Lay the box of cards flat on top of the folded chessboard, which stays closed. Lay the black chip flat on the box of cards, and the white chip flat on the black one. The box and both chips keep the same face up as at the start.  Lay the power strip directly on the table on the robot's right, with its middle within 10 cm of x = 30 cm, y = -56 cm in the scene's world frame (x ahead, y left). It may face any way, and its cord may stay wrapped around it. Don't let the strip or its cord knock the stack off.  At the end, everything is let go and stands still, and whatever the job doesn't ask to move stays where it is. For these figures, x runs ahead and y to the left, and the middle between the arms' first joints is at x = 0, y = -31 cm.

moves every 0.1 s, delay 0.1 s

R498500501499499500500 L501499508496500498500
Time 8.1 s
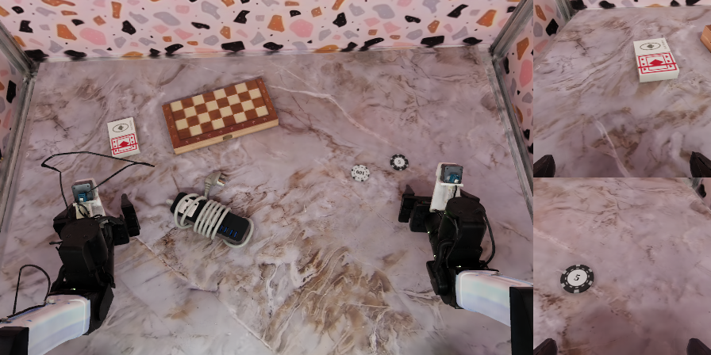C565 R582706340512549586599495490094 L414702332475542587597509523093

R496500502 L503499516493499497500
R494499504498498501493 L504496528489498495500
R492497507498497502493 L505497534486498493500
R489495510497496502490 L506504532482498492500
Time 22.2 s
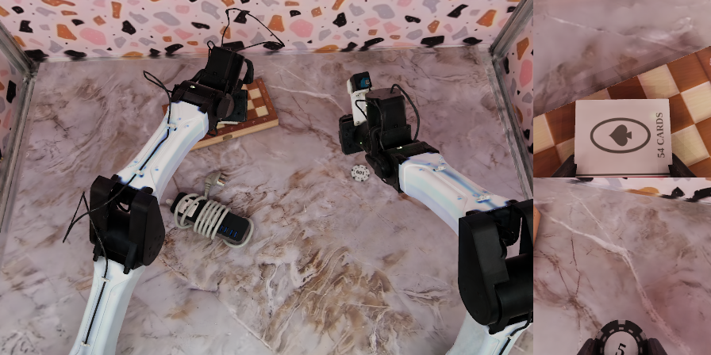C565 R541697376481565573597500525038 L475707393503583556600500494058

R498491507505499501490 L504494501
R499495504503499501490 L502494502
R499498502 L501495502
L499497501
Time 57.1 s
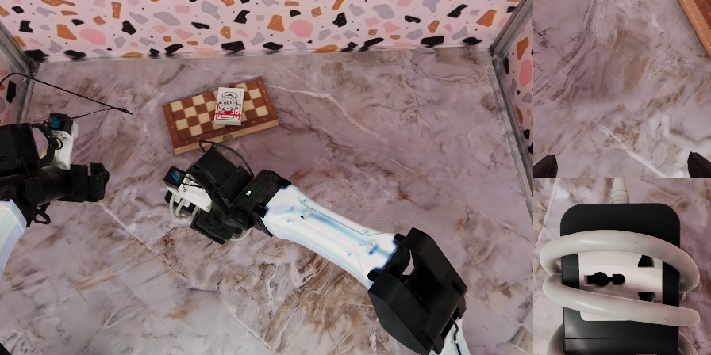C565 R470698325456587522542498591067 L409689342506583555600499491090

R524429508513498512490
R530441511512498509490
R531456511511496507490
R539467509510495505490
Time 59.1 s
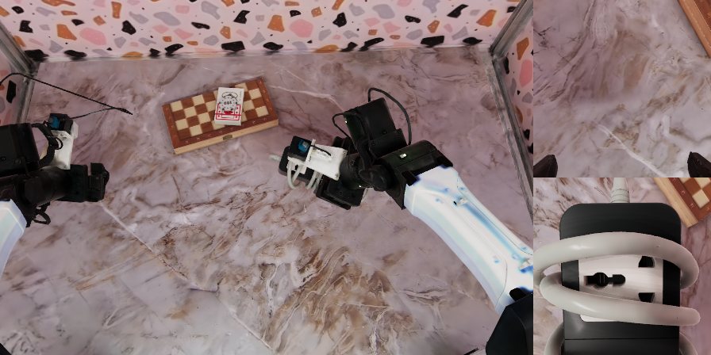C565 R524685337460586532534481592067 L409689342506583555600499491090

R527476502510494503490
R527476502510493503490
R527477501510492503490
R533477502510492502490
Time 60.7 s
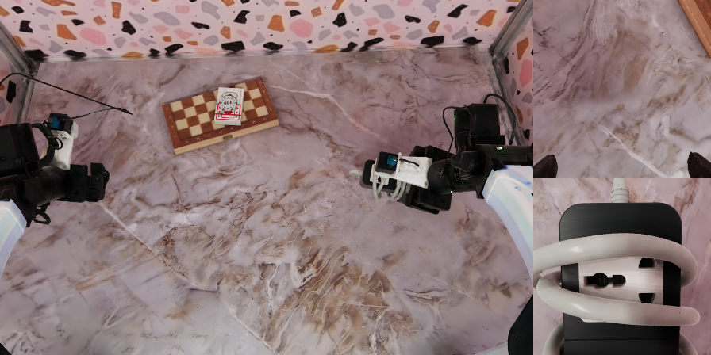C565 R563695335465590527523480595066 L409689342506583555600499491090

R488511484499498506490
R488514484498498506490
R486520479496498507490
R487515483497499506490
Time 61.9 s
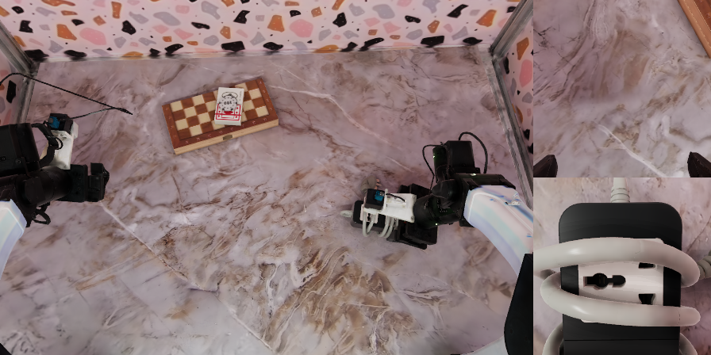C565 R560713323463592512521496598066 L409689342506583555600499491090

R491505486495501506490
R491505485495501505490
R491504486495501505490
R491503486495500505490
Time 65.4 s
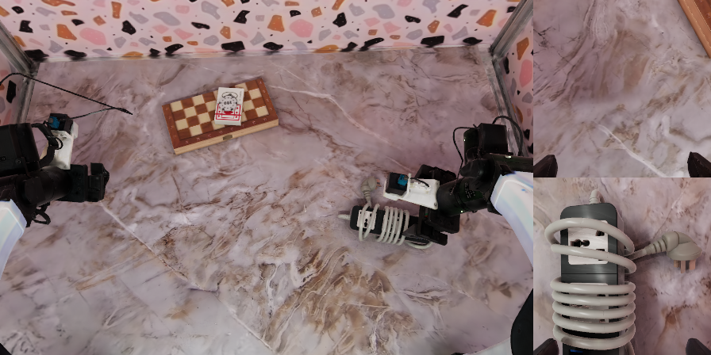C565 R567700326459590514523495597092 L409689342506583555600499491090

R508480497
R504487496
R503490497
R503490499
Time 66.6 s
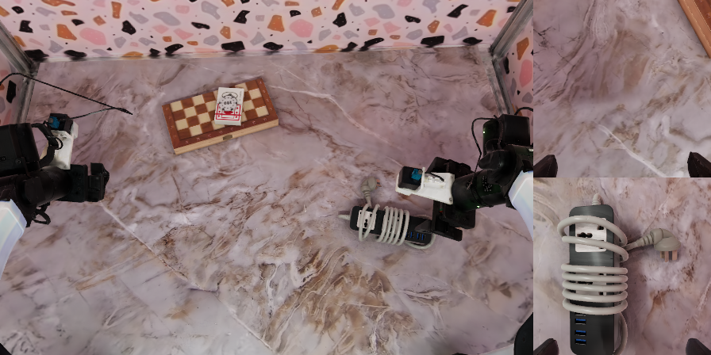C565 R570693325460590515522493597092 L409689342506583555600499491090

hold
hold
hold
hold
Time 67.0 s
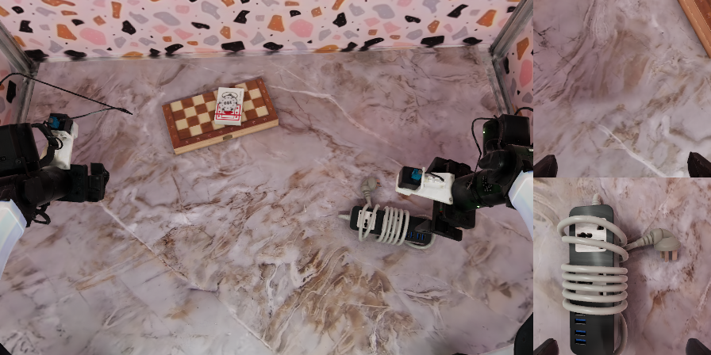C565 R570693325460590515522493597092 L409689342506583555600499491090

hold
hold
hold
hold
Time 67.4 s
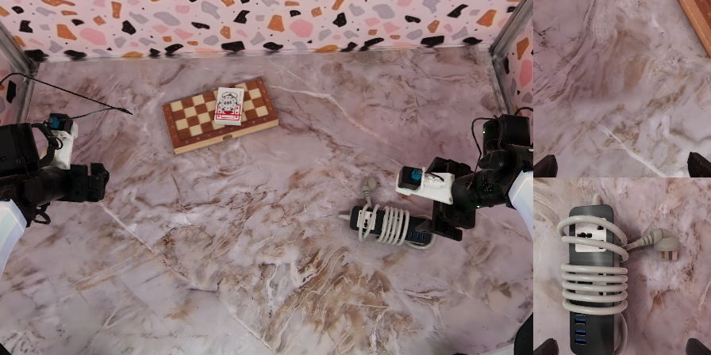C565 R570693325460590515522493597092 L409689342506583555600499491090

hold
hold
hold
hold
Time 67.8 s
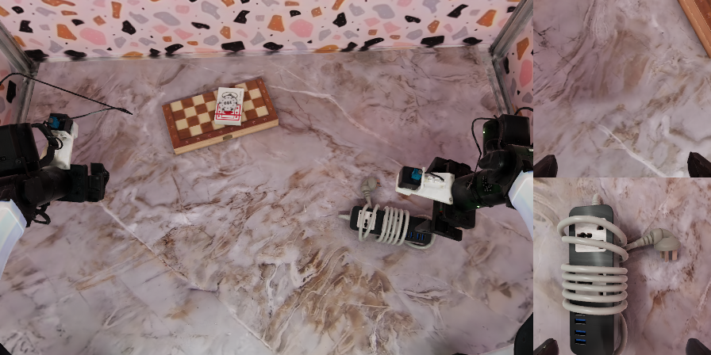C565 R570693325460590515522493597092 L409689342506583555600499491090

done
